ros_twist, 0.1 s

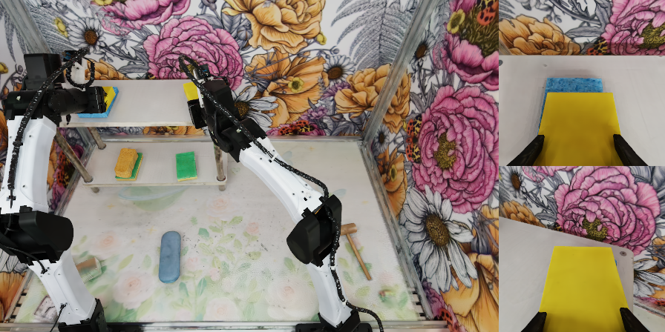R 508 45 384, 89 37 -27, 39 -92 3, 57. L 518 340 382, 83 -2 -56, -1 -100 2, 58. Camera -139 -68 880, 64 -2 -77, -1 -100 1

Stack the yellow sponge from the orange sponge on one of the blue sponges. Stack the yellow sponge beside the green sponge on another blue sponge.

right_twist: {linear: {x: 0.003, y: -0.002, z: -0.014}, angular: {x: 0.00, y: 0.00, z: 0.00}}
right_gripper: {position: 0.046}
left_twist: {linear: {x: 0.008, y: -0.001, z: -0.016}, angular: {x: 0.04, y: 0.04, z: 0.01}}
left_gripper: {position: 0.048}
